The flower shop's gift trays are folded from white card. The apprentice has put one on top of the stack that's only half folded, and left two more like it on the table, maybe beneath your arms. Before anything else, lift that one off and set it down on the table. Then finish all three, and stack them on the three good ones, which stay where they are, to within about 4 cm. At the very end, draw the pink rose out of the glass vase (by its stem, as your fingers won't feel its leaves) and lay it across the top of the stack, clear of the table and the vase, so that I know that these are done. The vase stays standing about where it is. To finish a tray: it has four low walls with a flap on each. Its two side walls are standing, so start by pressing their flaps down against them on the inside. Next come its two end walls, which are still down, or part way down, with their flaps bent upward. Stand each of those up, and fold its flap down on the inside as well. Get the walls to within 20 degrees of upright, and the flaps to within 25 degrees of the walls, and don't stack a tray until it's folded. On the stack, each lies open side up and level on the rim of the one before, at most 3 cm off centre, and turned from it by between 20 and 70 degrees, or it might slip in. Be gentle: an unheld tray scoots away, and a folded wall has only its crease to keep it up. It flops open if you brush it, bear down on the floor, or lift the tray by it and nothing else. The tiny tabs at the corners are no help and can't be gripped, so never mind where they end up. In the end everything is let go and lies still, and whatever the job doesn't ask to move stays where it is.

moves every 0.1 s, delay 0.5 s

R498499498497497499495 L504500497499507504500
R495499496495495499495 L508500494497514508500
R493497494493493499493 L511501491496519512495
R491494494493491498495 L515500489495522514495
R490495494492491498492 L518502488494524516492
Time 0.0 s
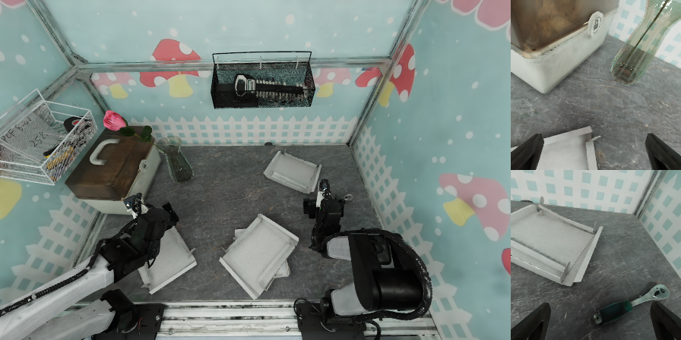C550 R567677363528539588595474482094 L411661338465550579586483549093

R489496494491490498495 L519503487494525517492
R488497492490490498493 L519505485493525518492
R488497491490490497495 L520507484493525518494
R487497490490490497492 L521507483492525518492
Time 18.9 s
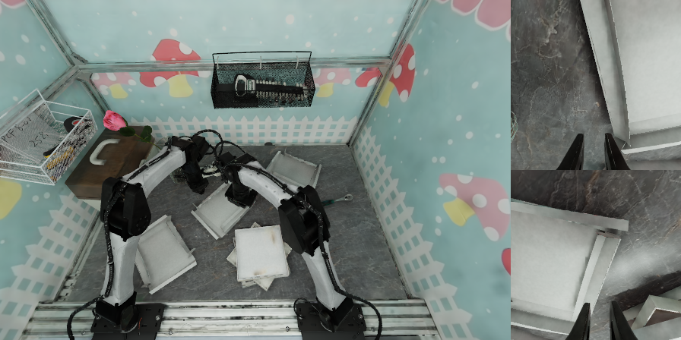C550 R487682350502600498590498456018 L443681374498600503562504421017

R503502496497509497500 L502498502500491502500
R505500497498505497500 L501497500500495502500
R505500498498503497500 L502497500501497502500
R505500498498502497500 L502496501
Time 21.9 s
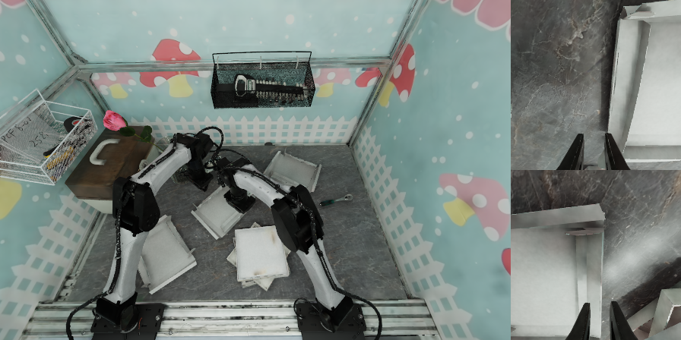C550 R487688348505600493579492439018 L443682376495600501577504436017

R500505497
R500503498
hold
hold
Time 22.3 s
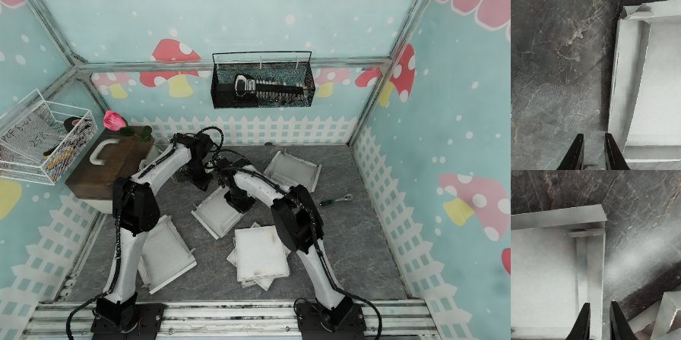C550 R486689348504600493579493439018 L443682376495600501577504436017

hold
R500505500
R501509499
R501512499
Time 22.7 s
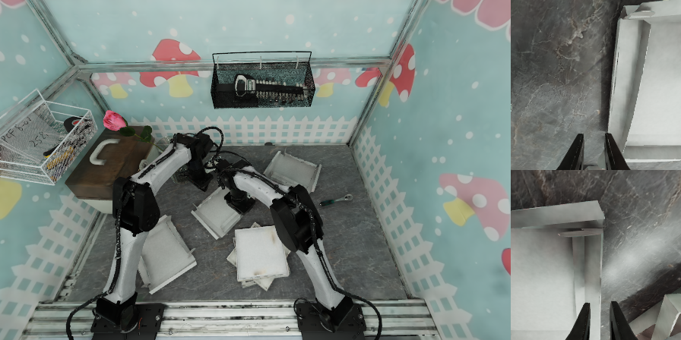C550 R487690348505600493579492439018 L443682376495600500577504436017

R500512500
R499510502
R498509502
R499507501
R500506500
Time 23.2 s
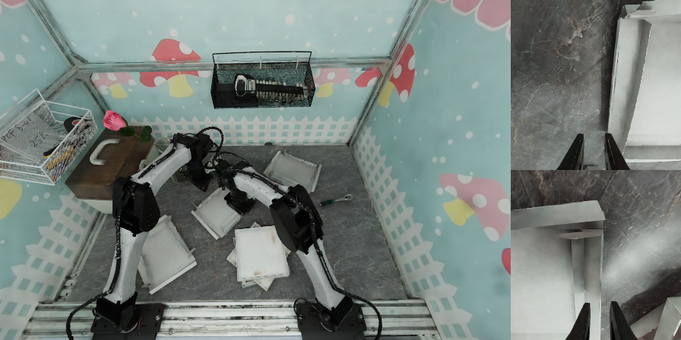C550 R487692347505600492579491439018 L443682376495600500577504436017

R500504499
R500502499
R499500500500500501495
R498499501500499501495
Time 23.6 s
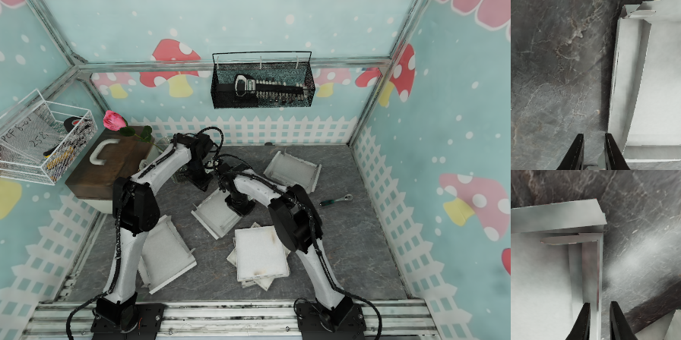C550 R487695348505600493579492439018 L443682376495600500577504436017

R498499501500499500493
R498499501499499500494
R498499501499500500495
R498498501500500501495
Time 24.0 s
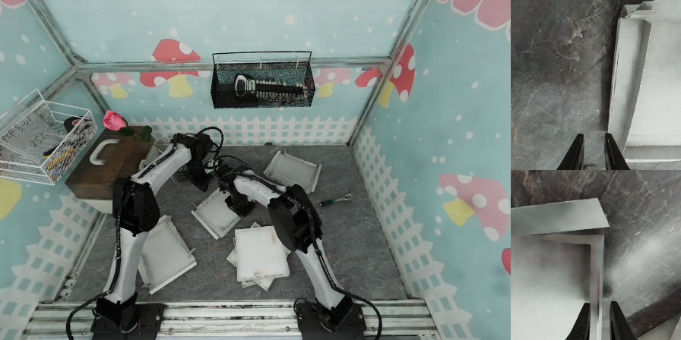C550 R487696348505600493579492439016 L443682376495600500577504436017

R498498501500500501495
R498498501
R498497501
R498497501
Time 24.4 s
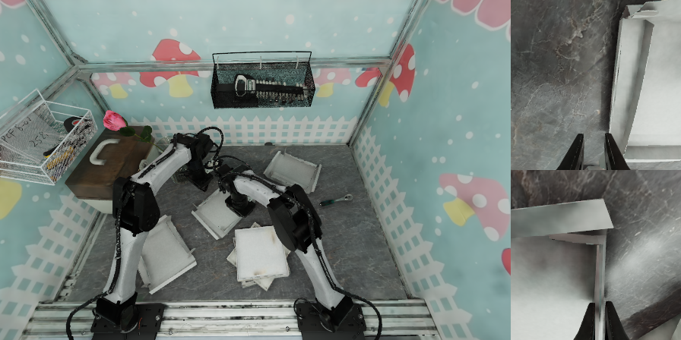C550 R487696348505600493579491439005 L443682376495600500577504436017

R499495501500499501506
R499493500
R500494500 L499506499
R500494500 L497513499500499500500
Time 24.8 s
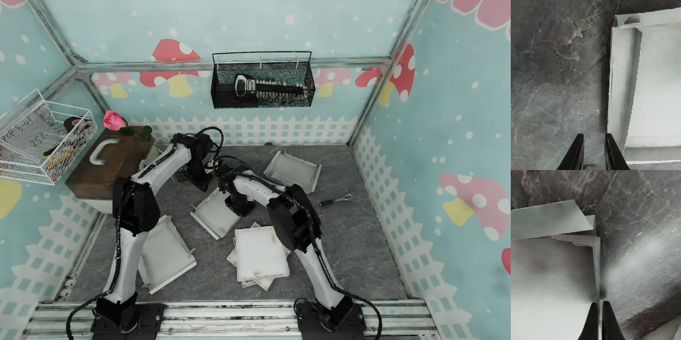C550 R487696348505600493579491439004 L443682376495600500577504436017

R500496500 L498515499
R501496500 L501511502
R500497500 L505504504504499498500
R500497500 L506500503504499498500
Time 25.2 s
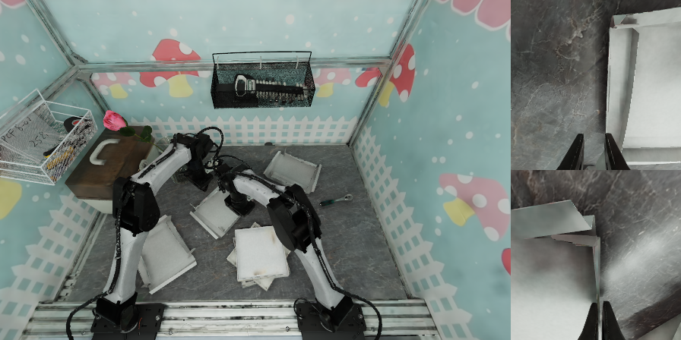C550 R486695348504600493579492439004 L443682376495600500577504436017

R500497500 L507495502504499498500
R501498500 L509491500504499498500
L512489498504499499500
L514489496503499498500
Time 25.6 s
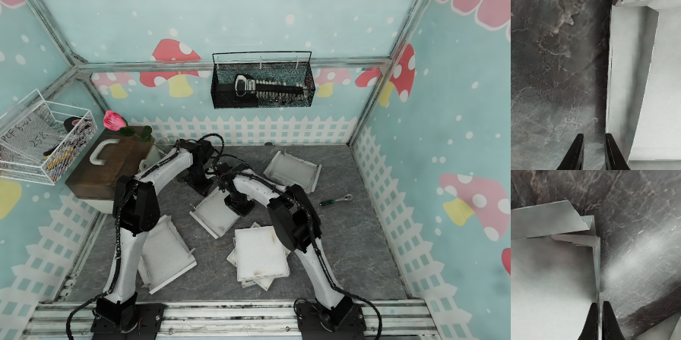C550 R486695348504600493579492439004 L443690374493600497577503436017

L513489496503500498500
L513489496503499498500
L512489495503499497500
L512489495502499497500
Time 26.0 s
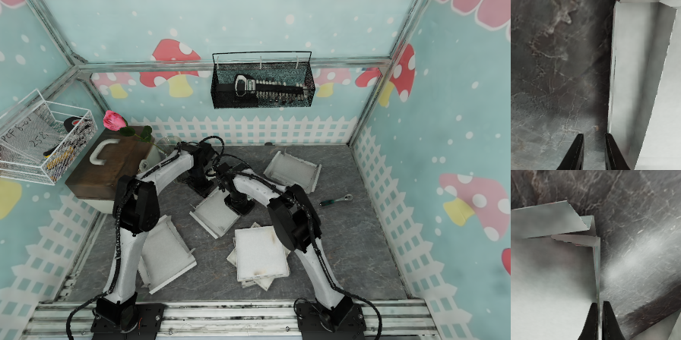C550 R486695348504600493579492439004 L443691374493600497577504437017

L512491495502500497500
L511493496502500497500
L510493497502500497500
L510493497501500497500
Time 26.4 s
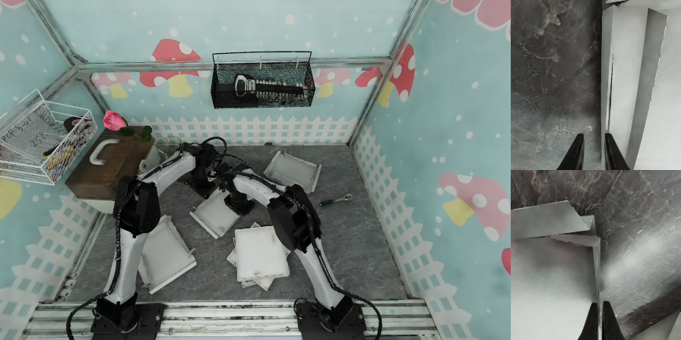C550 R486695348505600492579492440004 L444691373492600498577505437017

L510492497
L510492497
L510492497
L510492497
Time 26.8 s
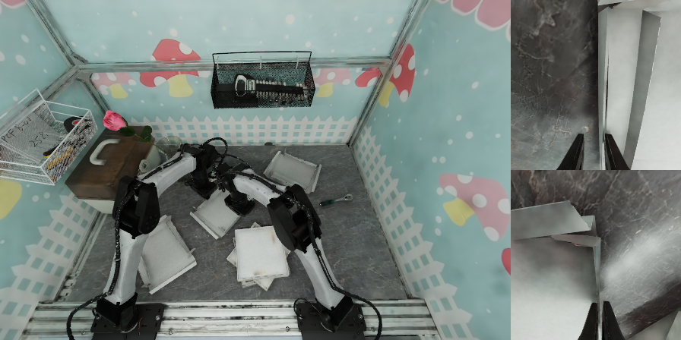C550 R486695348505600492579491440004 L445691372492600499577506437017

L509492497
R498498501 L508493498
R497497503 L506493498
R496497503 L504493499
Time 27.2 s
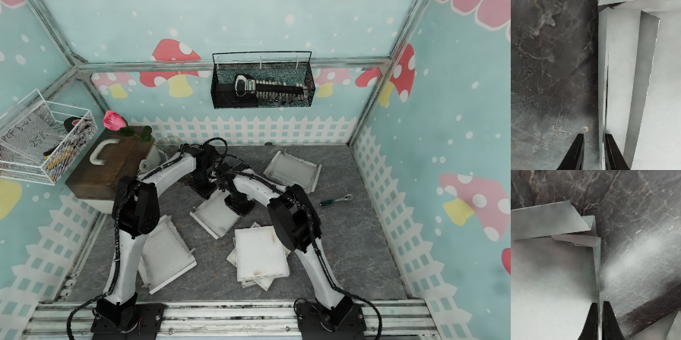C550 R486695348505600492579491440004 L445691372492600499577506437017

R496497503 L504493500
R497498503 L501495500
R499498500 L495497502
R499498500 L494498502
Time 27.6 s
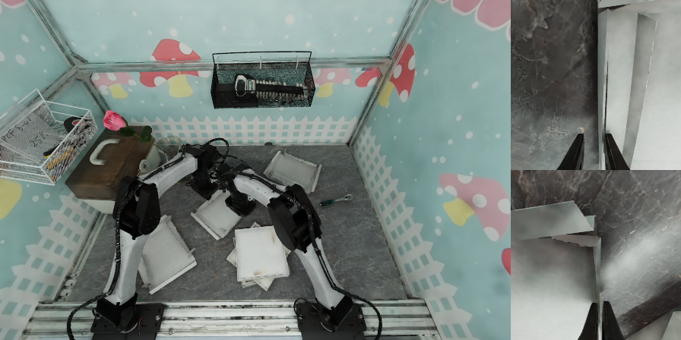C550 R487695347506599491579489440004 L446691371492600499577506437017

R500498499 L494499503
R501499498 L493500502
R501499498 L495501502
R501499498 L495501502
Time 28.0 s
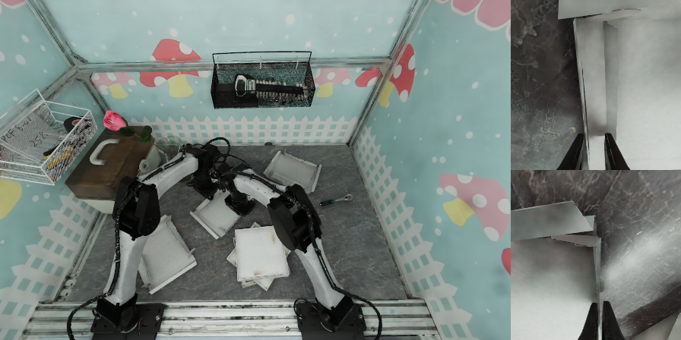C550 R486695348504600493579492440004 L449690371496600499577502436017

R501499498 L495501501
R501500498 L496501501
R502500499 L497501501
L497501501
L498501500
hold
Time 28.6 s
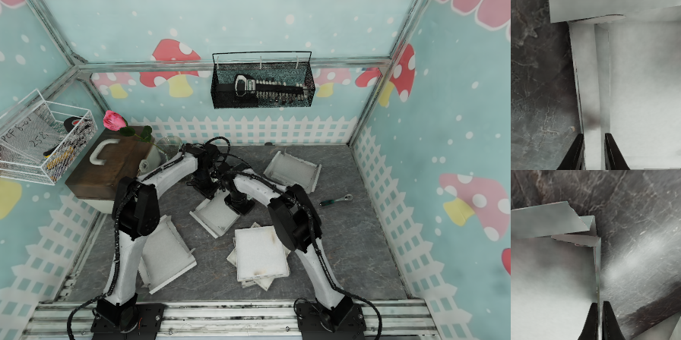C550 R486694348504600493579493440004 L449689371496600500577503436017

hold
hold
hold
L498500501
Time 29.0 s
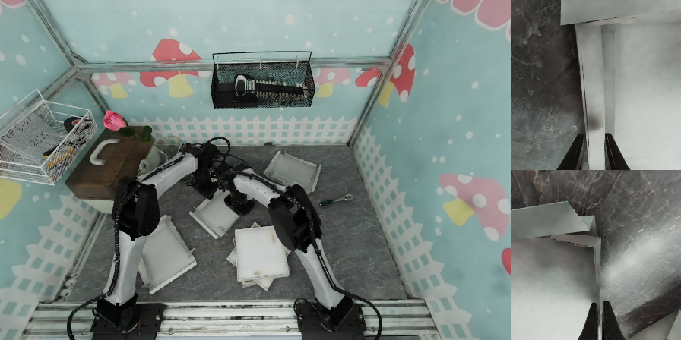C550 R486694348504600492579492440004 L448689371495600500577504436017

L496499503
L496499503
L498499503
L500499503
L502499503
L502500503
L502501502
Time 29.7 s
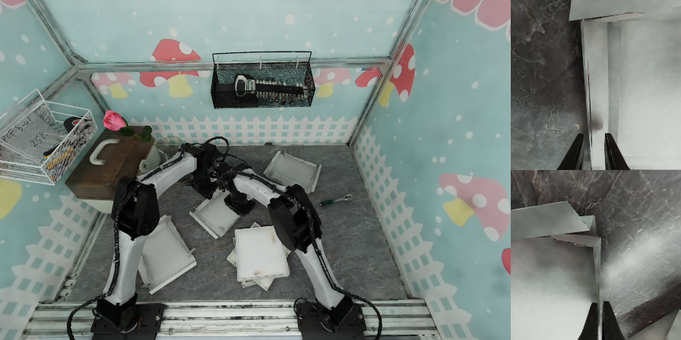C550 R486694348504600492579492440004 L447689371495600499578504437017

L501503501
L501503500
L501503500
L500504499
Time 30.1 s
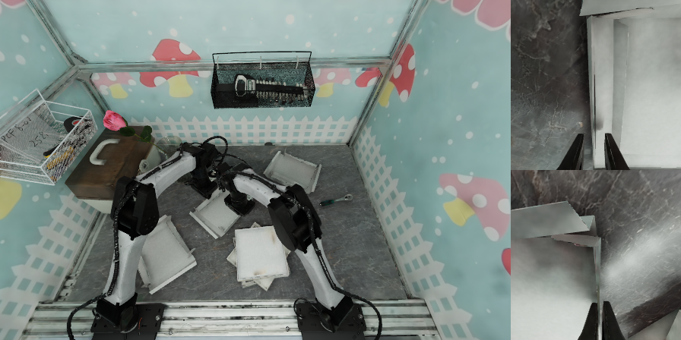C550 R486694348504600492579492440004 L447689372495600500578504437017

L500504499
L500504499
L500504499
L500504499
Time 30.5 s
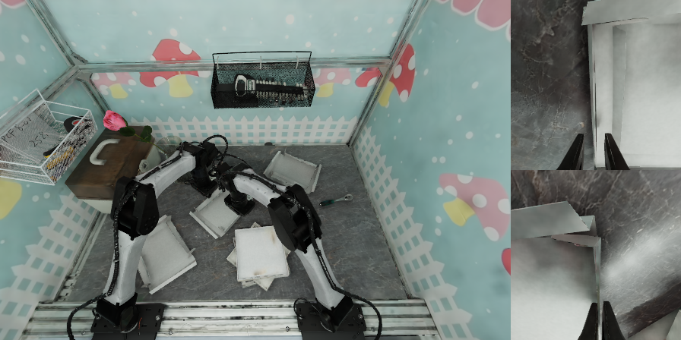C550 R486694348504600492579492440004 L447688372495600500577504437017

L500503499
L500503499
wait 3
L500505499
L501508499
L501511499
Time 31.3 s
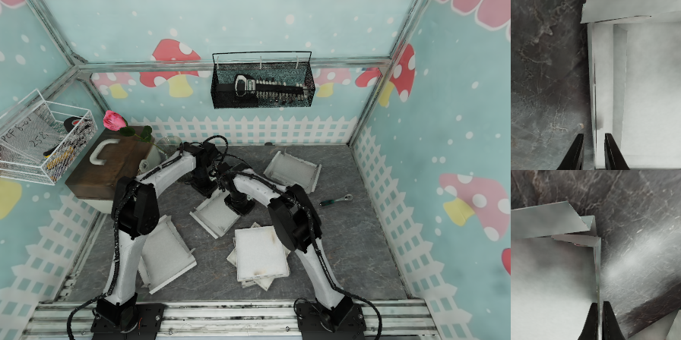C550 R486694348504600492579492440004 L447689372495600500577504437017

L501512500
L500512501
L500511502
L500510501
L500509501
L500507501
L501505501
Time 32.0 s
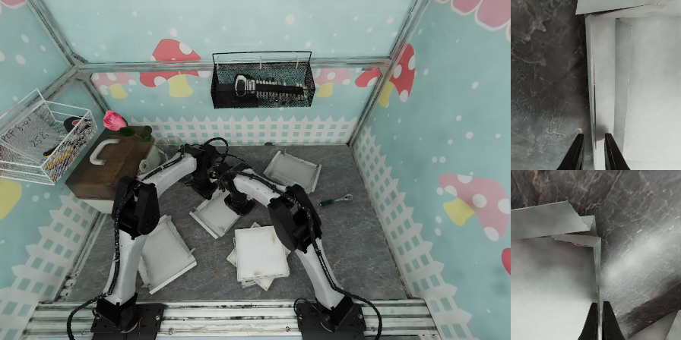C550 R486694348504600492579492440004 L447692371495600499577504437017

L502502499501499500495
L503500498501499500495
L502500498501499500493
L502498499501499500495
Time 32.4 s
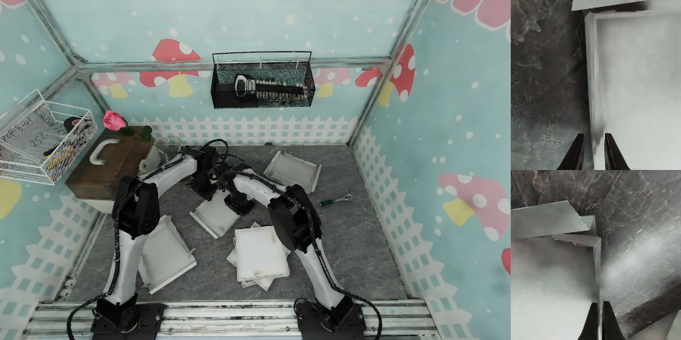C550 R486694348504600493579492440004 L447694372495600499577504437017

L502497500501499500495
L502497499501499499495
L502497499500500499495
L502497498500501499495
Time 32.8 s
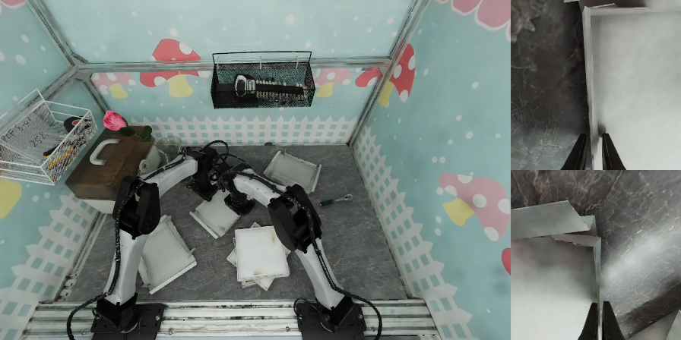C550 R486694348504600493579492440004 L447695371495600499577504437010

R498500500 L503494498500501499506
R498500500 L503492498
R498500500500500500528 L503492498500501499529
R498500501500500500528 L503492498500501499529
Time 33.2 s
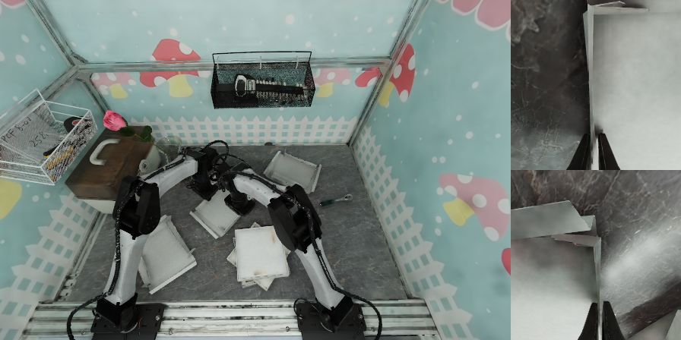C550 R486694348505600492579492439004 L447695372494600500578505438006

R499501500500500500518 L503492498500501499518
R500503498 L502492499
R501504497 L501492500
R501504497 L501492502
